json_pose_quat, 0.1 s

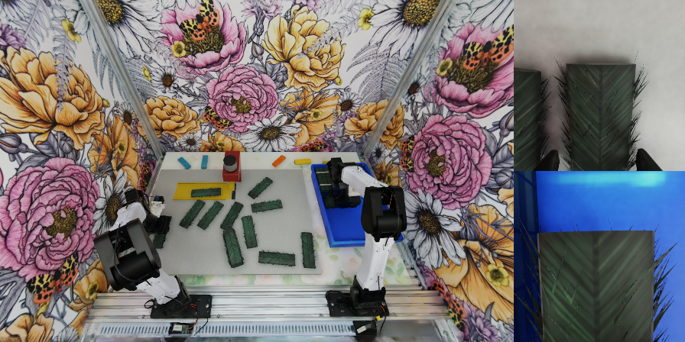R 391 -342 49, 3 -34 -94, -100 -2 -3, 38. L 268 442 45, 20 0 -98, -3 -100 0, 58. Camera -134 51 885, 65 -1 -76, -1 -100 0
{"right": {"position": [0.391, -0.342, 0.049], "rotation": [0.112, 0.702, -0.690, 0.134], "gripper": 0.038}, "left": {"position": [0.268, 0.442, 0.045], "rotation": [0.000, -0.995, 0.016, -0.099], "gripper": 0.058}}

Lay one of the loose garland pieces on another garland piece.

{"right": {"position": [0.391, -0.342, 0.025], "rotation": [0.114, 0.703, -0.690, 0.132], "gripper": 0.027}, "left": {"position": [0.264, 0.438, 0.035], "rotation": [-0.007, -0.996, 0.016, -0.088], "gripper": 0.057}}
